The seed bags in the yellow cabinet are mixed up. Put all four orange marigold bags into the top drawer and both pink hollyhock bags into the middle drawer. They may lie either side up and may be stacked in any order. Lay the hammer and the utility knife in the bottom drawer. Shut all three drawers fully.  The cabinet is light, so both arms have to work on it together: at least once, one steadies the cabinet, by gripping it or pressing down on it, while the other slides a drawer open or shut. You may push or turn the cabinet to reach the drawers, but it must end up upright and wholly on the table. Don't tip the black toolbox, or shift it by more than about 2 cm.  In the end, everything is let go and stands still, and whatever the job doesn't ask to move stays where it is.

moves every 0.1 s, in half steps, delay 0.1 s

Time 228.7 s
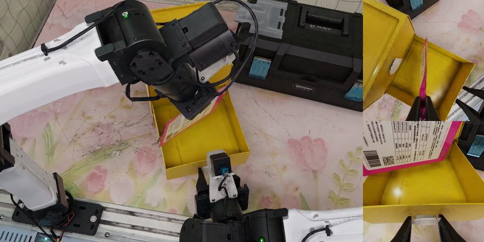C562 R518655305480541589598501522038 L512621329533588533564505423009

R502508500 L530456507506498477500
R502508500 L519468505505498483500
R502508500 L511480504504500489500
R502506498 L504492501
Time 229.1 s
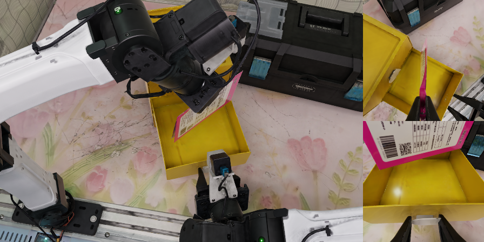C562 R518655305480541589598501522038 L516616330540584536565502424009

R502506500
R502506500 L500506500
R502506500 L498508498
R502506500 L498508498
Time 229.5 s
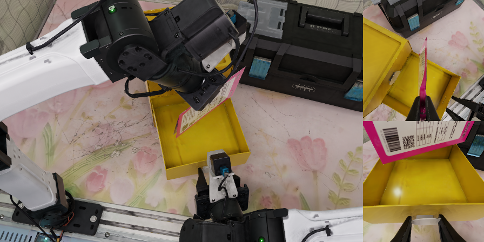C562 R518655305480541589598501522038 L517614330543582537565500424009

R502506500 L498508498
R502506500 L498508498
R502506500 L498508498
R502506500 L498508498
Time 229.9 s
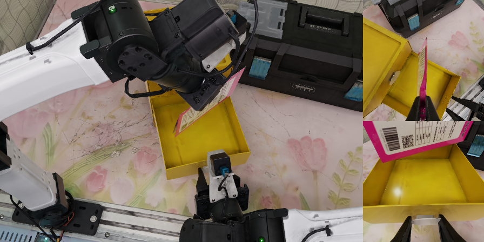C562 R518655305480541589598501522038 L517614330543582537565500424009

R502506500 L498508500
R502506500 L498506500
R502506500 L498504500
R502506498
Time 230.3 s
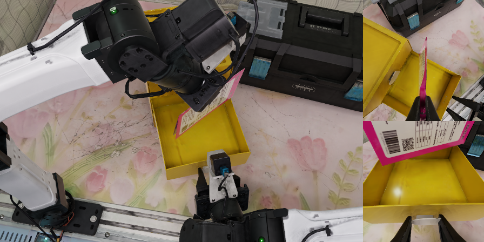C562 R518655305480541589598501522038 L516615330543582537565501424009

R502506500
R502506500
R502506500
R502506500
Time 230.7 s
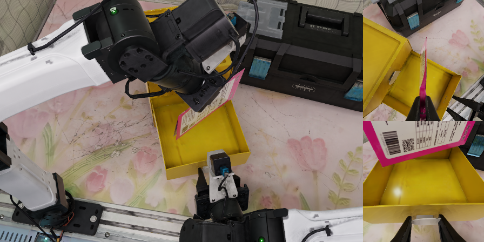C562 R518655305480541589598501522038 L516615330543582537565501424009

R502506500
R502506498
R502506498
R502506500
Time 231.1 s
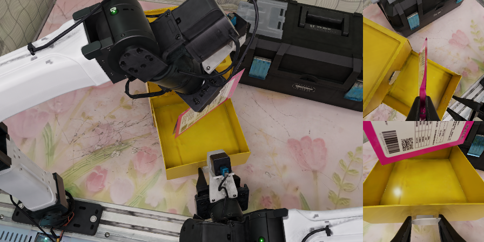C562 R518655305480541589598501522038 L516615330543582537565501424009

R502506500
R502506500
R502506500
R502506500
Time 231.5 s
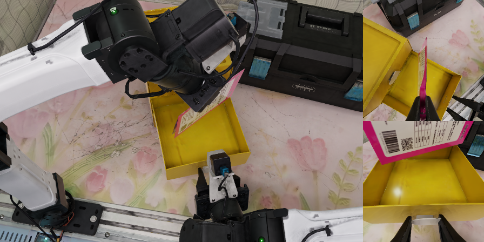C562 R518655305480541589598501522038 L516615330543582537565501424009

R502506500
R502506500
R502506500
R502506500
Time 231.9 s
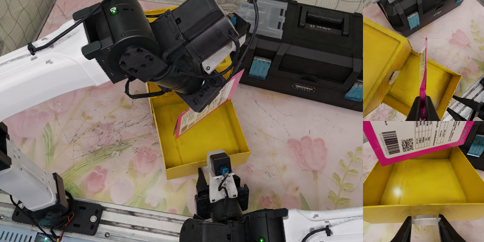C562 R518655305480541589598501522038 L516615330543582537565501424009

R502506500
R502506500
R502506498
R502506500
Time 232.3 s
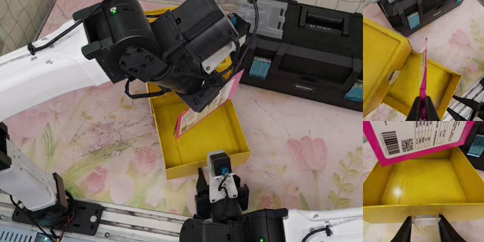C562 R518655305480541589598501522038 L516615330543583537565501424009

R502506500
R502506500
R502506500
R502506500
